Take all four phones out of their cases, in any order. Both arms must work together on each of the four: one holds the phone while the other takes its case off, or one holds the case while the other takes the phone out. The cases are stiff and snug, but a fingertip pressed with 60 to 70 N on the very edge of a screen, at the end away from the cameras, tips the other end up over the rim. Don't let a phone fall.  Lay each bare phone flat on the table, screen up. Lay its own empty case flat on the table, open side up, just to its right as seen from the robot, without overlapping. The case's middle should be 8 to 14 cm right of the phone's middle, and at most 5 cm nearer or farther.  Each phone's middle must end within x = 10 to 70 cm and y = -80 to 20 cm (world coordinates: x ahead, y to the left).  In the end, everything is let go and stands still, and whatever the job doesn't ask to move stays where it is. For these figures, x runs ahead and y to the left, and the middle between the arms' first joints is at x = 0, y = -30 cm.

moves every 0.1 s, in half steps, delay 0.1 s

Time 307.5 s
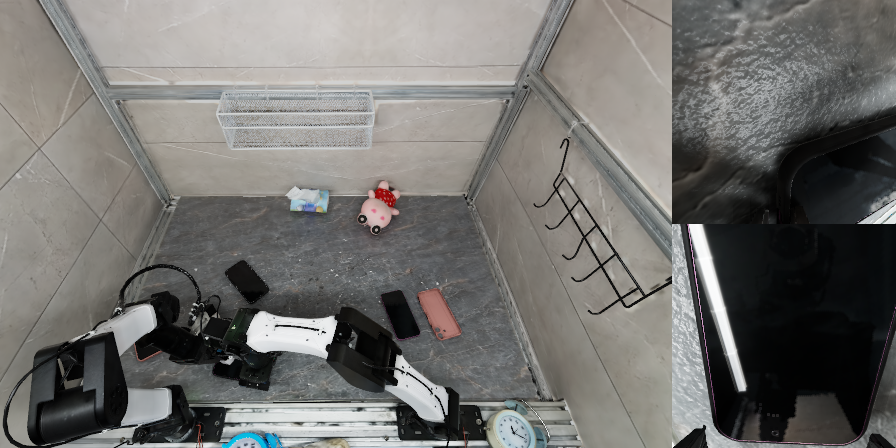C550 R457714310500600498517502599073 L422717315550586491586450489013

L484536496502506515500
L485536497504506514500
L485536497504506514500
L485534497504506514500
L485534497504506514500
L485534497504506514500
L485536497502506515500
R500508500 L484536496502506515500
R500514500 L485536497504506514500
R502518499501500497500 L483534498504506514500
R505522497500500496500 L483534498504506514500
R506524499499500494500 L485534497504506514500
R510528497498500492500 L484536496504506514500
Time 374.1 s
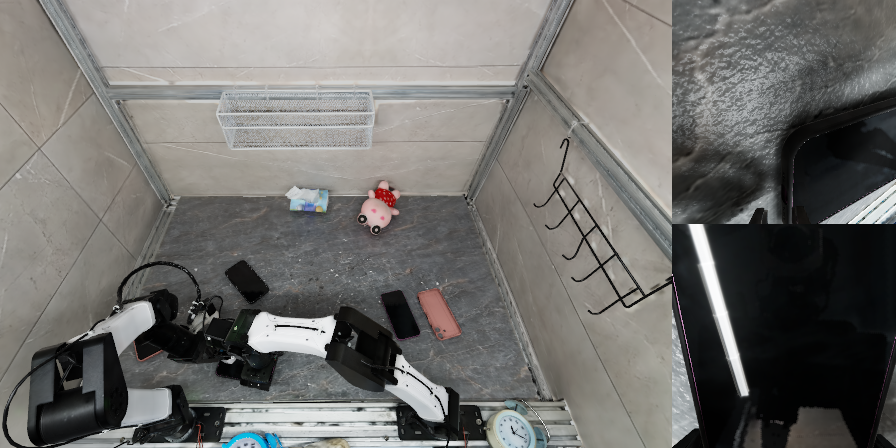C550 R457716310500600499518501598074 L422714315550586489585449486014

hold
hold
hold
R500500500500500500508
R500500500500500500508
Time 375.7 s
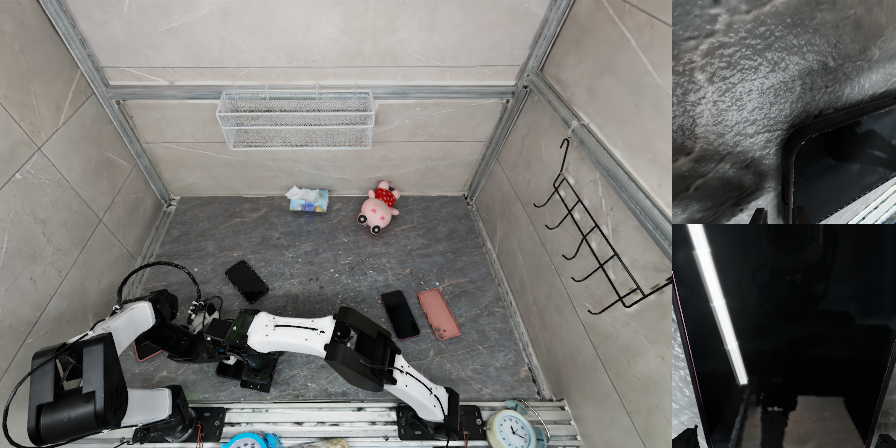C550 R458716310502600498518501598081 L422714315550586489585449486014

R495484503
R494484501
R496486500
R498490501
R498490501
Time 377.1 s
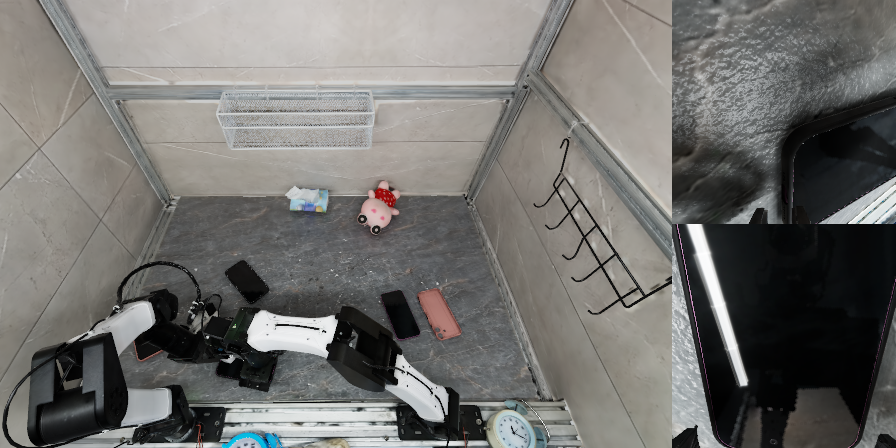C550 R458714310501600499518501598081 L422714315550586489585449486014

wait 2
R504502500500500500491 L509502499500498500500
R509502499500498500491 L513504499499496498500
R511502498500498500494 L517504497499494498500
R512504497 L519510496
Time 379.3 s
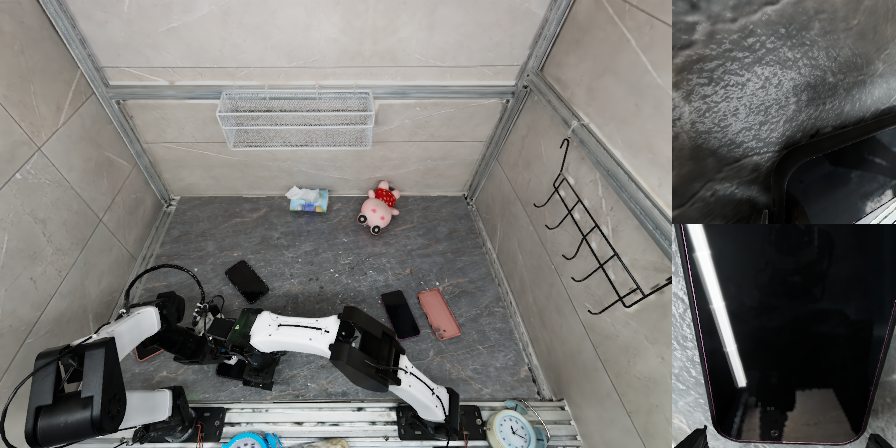C550 R459714309501600499517501599072 L424717315550586491585449489014

R501502502 L497510495499502503500
L494518494499502505500
R501502502 L491522493500504507500
R499502503 L490522492500504507500
L489528490499504510500
L487532489498504513500
L484538488499506514500
L480542489498506517500
L480540493501506518500
L480538493503506517500
L480538493503506517500
L480538493501506518500
L480538493501506518500
L480538493501506518500
L480538493501506518500
L480538493501506518500
R499508498 L478538494501506518500
R499514498 L478538494501506518500
R500514500 L480538493501506518500
R502518499 L480538493501506518500
R503522498 L480538493501506518500
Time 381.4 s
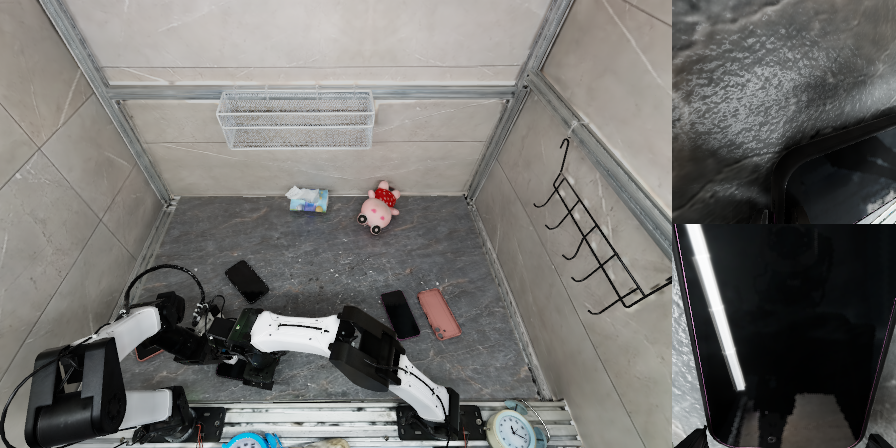C550 R459715310501600499517501599072 L425717315550586491585449489014

R503522498 L480538493501506518500
R503520498 L478538494501506518500
R503520498 L480538493501506518500
R503520498 L480538493501506518500
R503520498 L478538494501506518500
R503520498 L478538494501506518500
R503518498 L480538493501506518500
R503518498 L480538493501506518500
R503518498 L478538494501508518500
R503522498 L480536493501506518486
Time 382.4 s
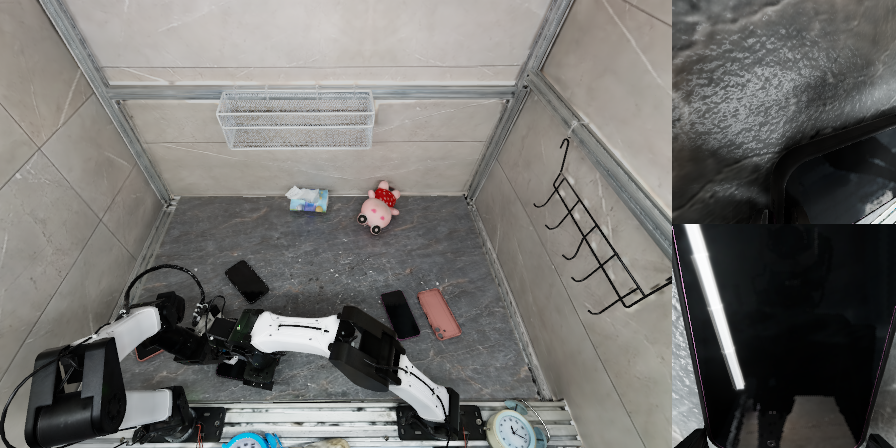C550 R459715310500600499517501599072 L425717315550586491585449489014

R503524498 L483536494501506518486
R503524498 L481538495502508520492
R503526498 L477540488498508520493
R503526498 L479538487499506519494
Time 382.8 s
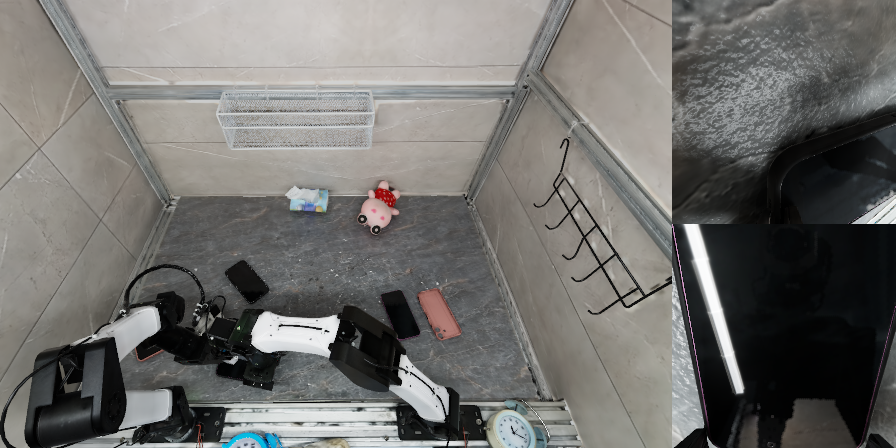C550 R459715310500600499517501599072 L425717315551586491585448489008

R503526498 L477534493502506520494
R503524498 L477534493501506518494
R503524498 L477534493499506519494
R503526498 L477534493499506519494
R503526498 L478534494501506518495
R503526498 L477534493501506518495
R503524498 L478534494501506518495
R503526498 L478534494501506518495
R503526498 L478534494501506518495
R503528498 L480534493501506518495
R503532498 L480536493501506518495
R503532498 L480536493501506518495
R503530498 L480536493501506518495
R503530498 L480536493501506518495
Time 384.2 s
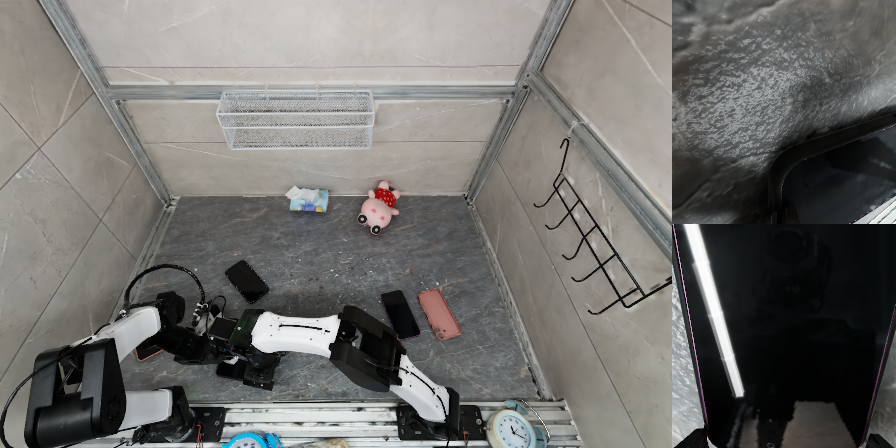C550 R459715310500600499517501599072 L425717315551586491585449489006

R503530498 L480536493501506518495
R503530498 L480536493501506518495
R503530498 L480536493501506518495
R503530498 L480536493501506518495
R503532498 L480536493501506518496
R503530498 L480536493501506518496
R503530498 L480536493501506518496
R503530498 L480536493501506518496
R503530498 L480536493501506518496
R503530498 L482536492501506518496
R503532498 L482536492501508518496
R503530498 L482536492501508518496
R503530498 L482536492501508518496
R503532498 L482536492501506518496
R503532498 L482536492501506518496
R503530498 L482536492501508518496
R503530498 L482536492501508518496
R503532498 L482536492500508516496
R503530498 L482536492500508516497
R503530498 L482536492500508516497
R503530498 L482536492500508516497
R507536496500500493500 L482536492500508516497
R510542497499500491500 L482536492500508516497
R509542495499500491500 L482536492500508516497
R510542497499500491500 L482536492500508516497
R509542495499500491500 L482536492500508516497
R510542497499500491500 L482536492500508516497
R509542495499500491500 L482536492500508516497
R510542497499500491500 L482536492500508516497
R510542497499500491500 L482536492500508516498
R510542497499500491500 L482536492500508516498
R509542495499500491500 L482536492500508516498
R509542495499500491494 L482536492500508516498
R510542497499500491494 L482536492500508516498
R510542497499500491494 L482536492500508516498
R510542497499500491504 L482536492500506516498
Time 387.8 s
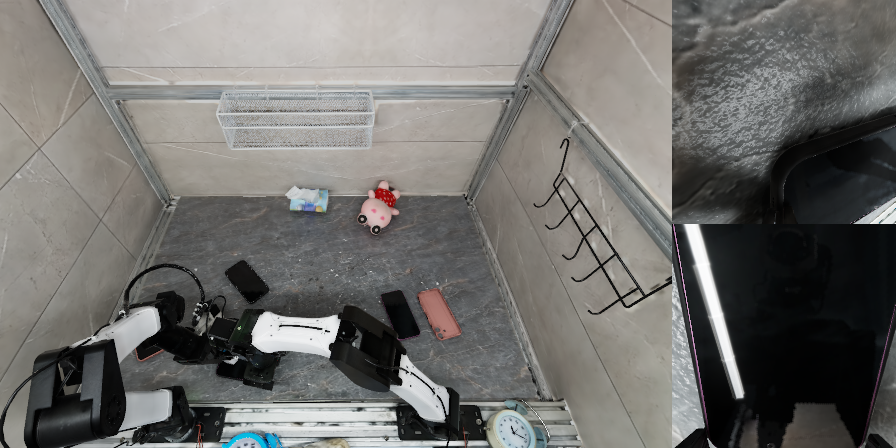C550 R459715310499600499517501599072 L424716315550586492586450489003

R509542495499500491500 L482536492500506516498
R510542497499500491500 L483538491500506516498
R510542497499500491500 L483538491500508516498
R510542497499500491500 L483538491500506516498
R509542495499500491500 L483538491500506516498
R509542495499500491500 L483538491500506516499
R509542495499500491500 L483538491500508516499
R510542497499500491500 L483538491500508516499
R510542497499500491500 L483538491500508516499
R510542497502500492500 L483538491500506516499
R509542495504500491500 L483538491500506516499
R510542497504500491500 L483538491500506516499
R511542498504500491500 L483538491500506516499
R511542498504500491500 L483538491500508516499
R511542498504500491500 L483538491500508516499
R512542500503500489500 L483538491502508515499
R511542498503500489500 L483538491500506516499
R511542498503500489500 L483538491500506516499
R511542498503500489500 L483538491500506516499
R511542498503500489500 L491512496500504507514
R511542498503500489500 L497486499500500500511
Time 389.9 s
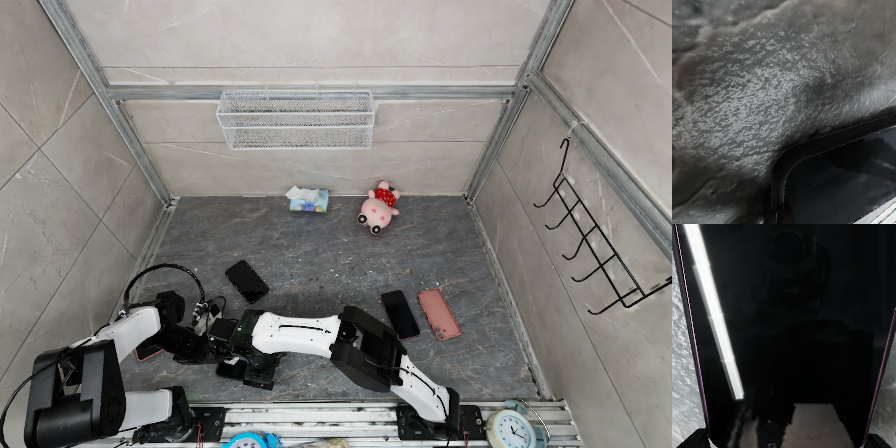C550 R459715310499600500517501599071 L424716315549587492586450489004

R511542498503500489500 L492464502501500513508
R511542498503502489500 L489440502501500525500
R511542498503500489500 L486444508484460528500
R511542498503500489500 L480460509464418526500
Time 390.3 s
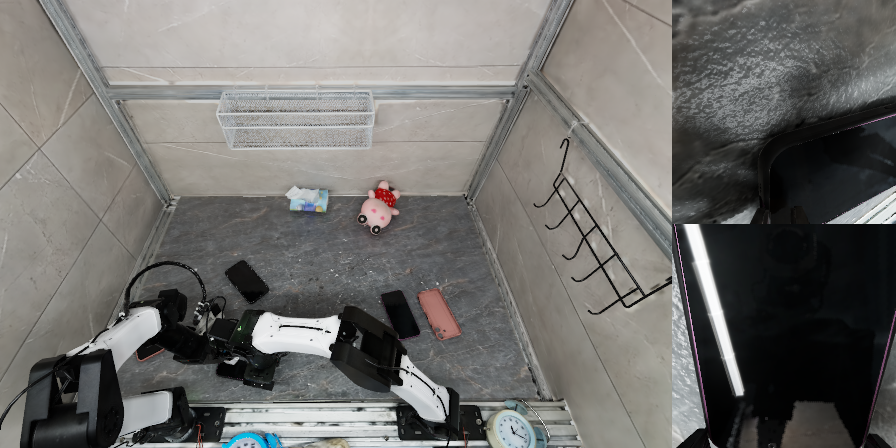C550 R459715310499600500517500599071 L425711316545589493588455489013

R511542498503500489500 L478486499442382520540
R511542498503500489500 L481492495434366518540
R512542500503500489500 L482492501433358521540
R509542499502500492500 L491488505435352515540
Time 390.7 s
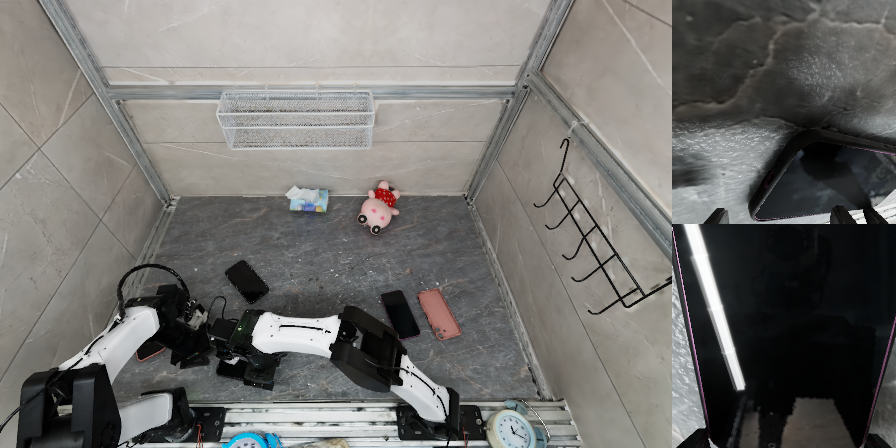C550 R460715310500600499519501598071 L423711315540591491580469551060

R506542499502498492500 L498486508435348512531
R504540500502496492500 L501486509437348511511
R504540500502496492500 L502490508455390510500
R504540500502496492500 L504496507473430509500
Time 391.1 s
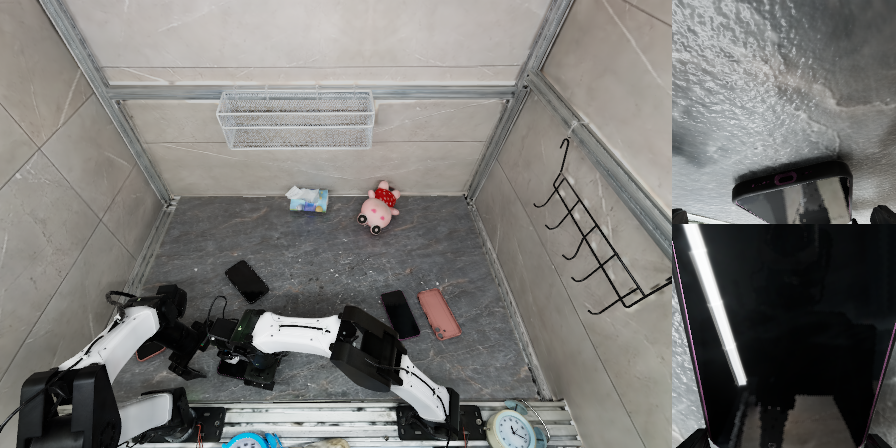C550 R460715310500600499519501598071 L425710315542590492529495596091

R504540500502496492500 L507498508488464507500
R504540500502496492500 L506502506495480507500
R504540500502496492500 L506506503499488505500
R504540500502496492500 L505504501501492506500
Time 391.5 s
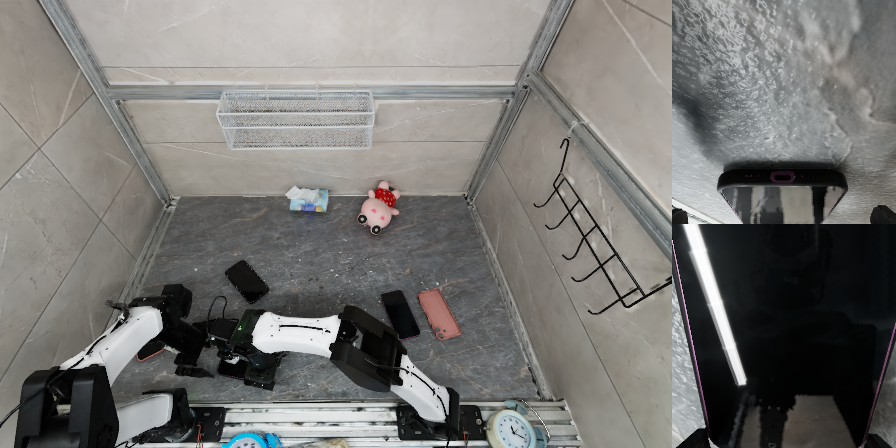C550 R460715310500600499519501598071 L427711315542590491516502599091

R504540500502496492500 L500500504501494506500
R504540500502496492500 L497496506503494505500
R504540500502496492500 L492496507503496505500
R504540500502498492500 L492496507503496505500
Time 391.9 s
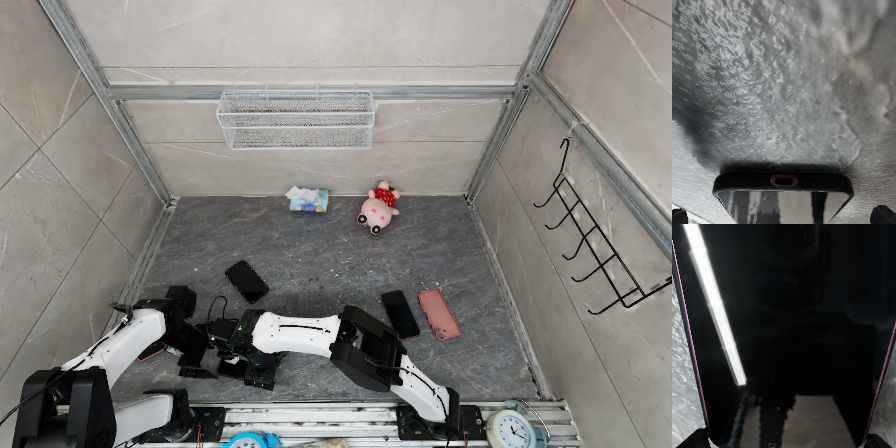C550 R460715310500600499519501598071 L428712315542590492514502599091

R504540500502498492500 L491496505503498505500
R504540500502498492500 L493496504
R504540500502498492500 L492496502
R504540500502498492500 L492498502
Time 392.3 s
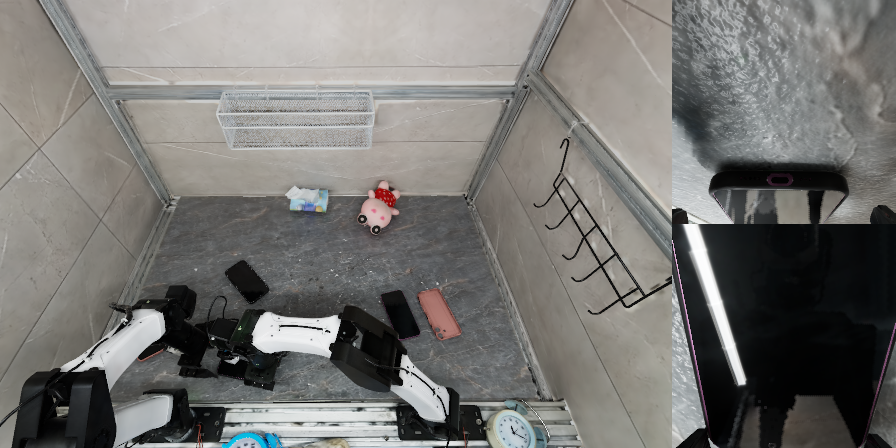C550 R460715310500600499519501598071 L428711315542591493514501599091

R504540500502498492500 L494498501
R504540500502498492500 L494500501
R504540500502498492500 L496498500
R504540500502498492500
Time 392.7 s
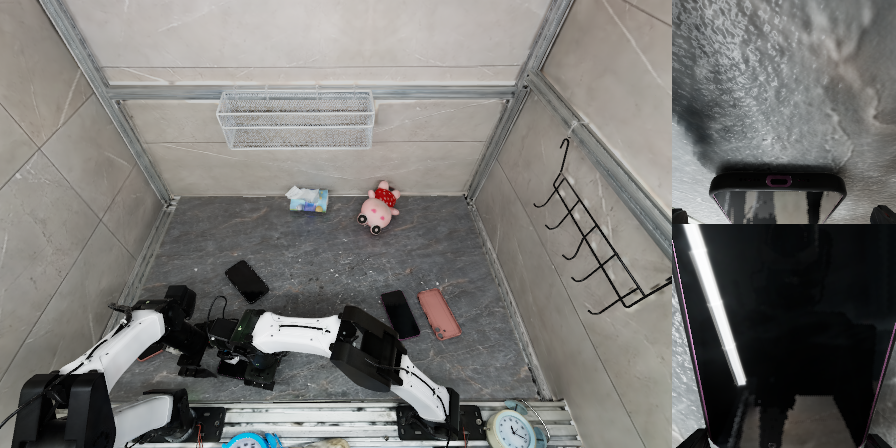C550 R460715310500600499519501598071 L428712316541591494514501599091

R504540500502498492500
R504540500502498492500
R504540500502498492500
R504540500502498492500 L500498504
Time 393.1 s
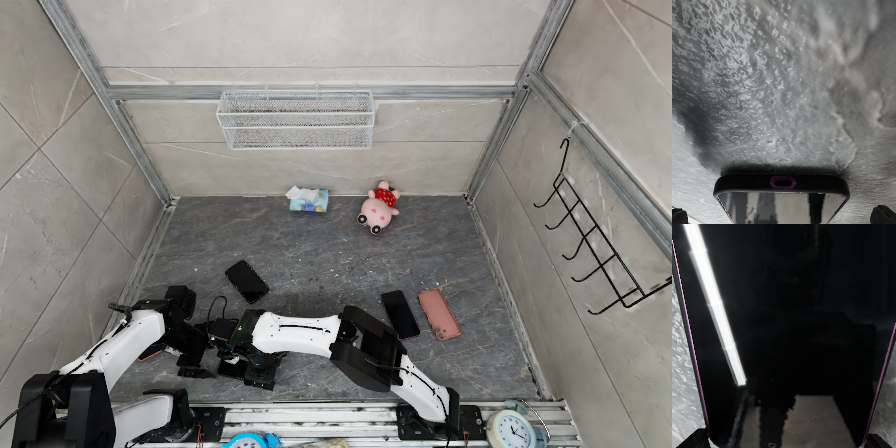C550 R460715310500600499519501598071 L427712315540591493514502599091

R504540500502498492500 L500498504
R504540500502498492500
R504540500502498492500
R504540500502498492500
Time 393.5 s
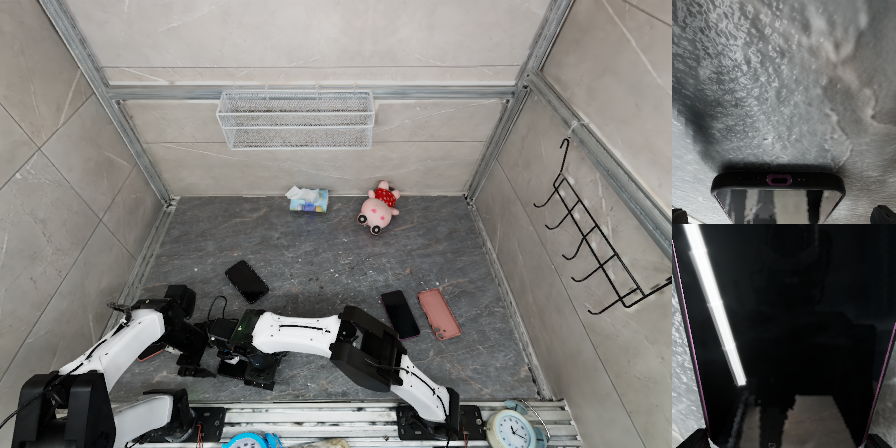C550 R460715310500600499519501598071 L427711316540591493514501599091

R504540500502498492500
R504540500502498492500 L506508499
R504540500502498492500 L509514499500504500500
R504540500502498492500 L512518500
R504540500502498492500 L511522498
R504540500502498492500 L510526497
R504540500502498492500 L509528492
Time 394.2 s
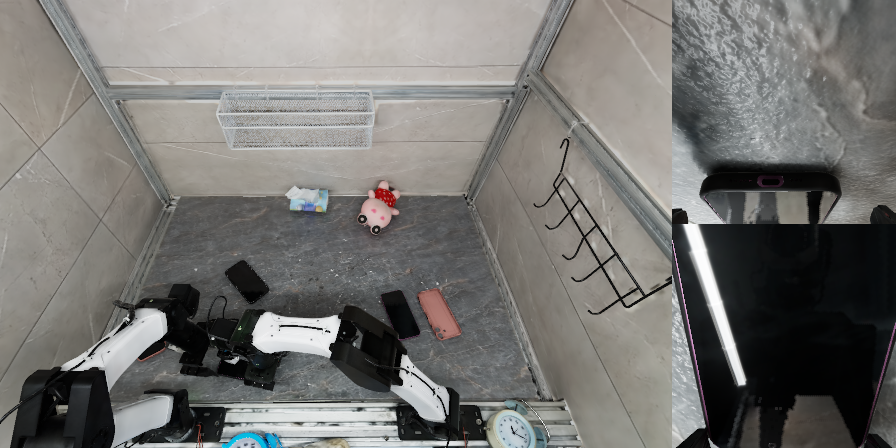C550 R460715310500600499519501598071 L429712316540592494516500599091

R504540500502498492500 L509528492
R504540500502498492500 L506522494
R504540500502498492500 L504518495
R504540500502498492500 L503514494
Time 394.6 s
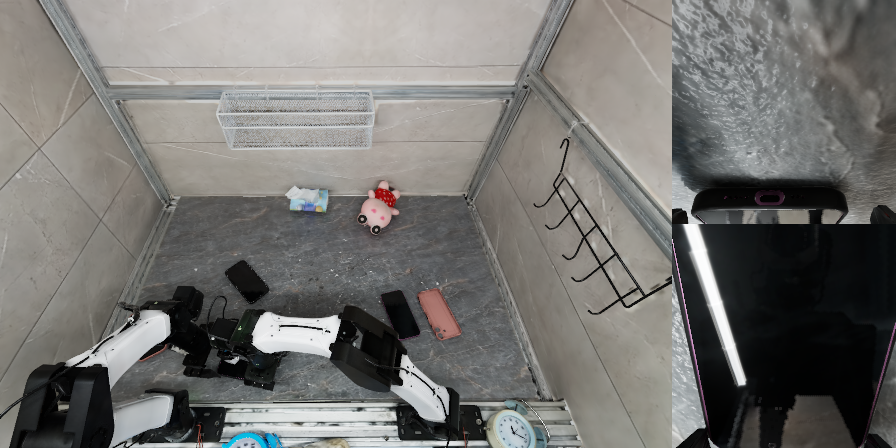C550 R460715310500600499519501598071 L430714316540592493516500599091

R504540500502498492500 L502514492
R504540500502498492500 L501512490
R504540500502498492500 L501512490
R504540500502498492500 L501510490
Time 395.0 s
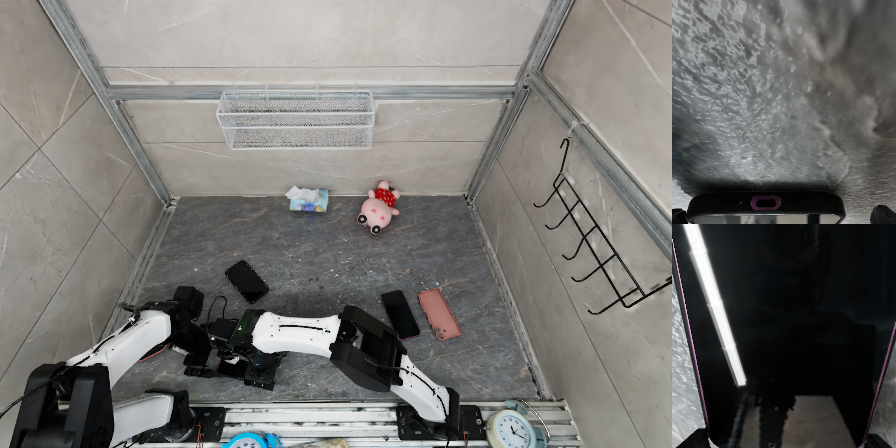C550 R460715310500600499519501598071 L430715316540592494516500599091

R504540500502498492500 L501506495
R504540500502498492500
R504540500502498492500
R504540500502498492500
